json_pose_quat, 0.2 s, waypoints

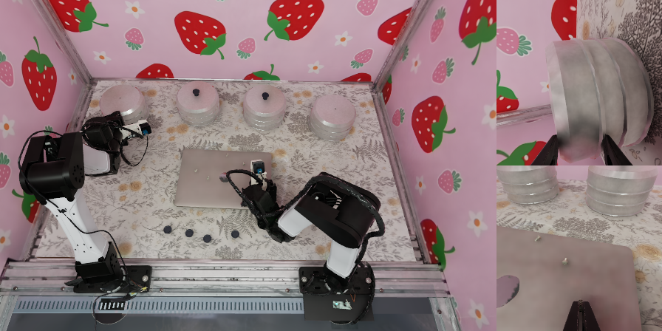R 300 -81 41, 90 17 -41, 17 -98 -2, 5. L 505 380 72, 94 12 -32, -31 -4 -95, 42. Camera -144 -49 891, 50 -1 -87, 0 -100 2
{"right": {"position": [0.300, -0.081, 0.041], "rotation": [0.057, -0.836, -0.067, -0.541], "gripper": 0.005}, "left": {"position": [0.505, 0.380, 0.072], "rotation": [0.438, -0.609, 0.536, -0.387], "gripper": 0.042}}

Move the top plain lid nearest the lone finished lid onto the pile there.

{"right": {"position": [0.302, -0.075, 0.055], "rotation": [0.072, -0.826, -0.056, -0.557], "gripper": 0.003}, "left": {"position": [0.503, 0.379, 0.087], "rotation": [0.448, -0.602, 0.531, -0.393], "gripper": 0.031}}
